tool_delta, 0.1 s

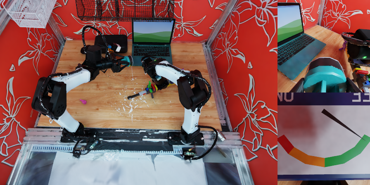R 164 809 470, 40 90 14, 42 -4 -91, 33. L -75 669 549, 88 27 40, 45 -20 -87, 62. Camera 869, 1 89 46, 100 -1 0

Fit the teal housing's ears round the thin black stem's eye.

R519502488501509506488 L500500500500500500489
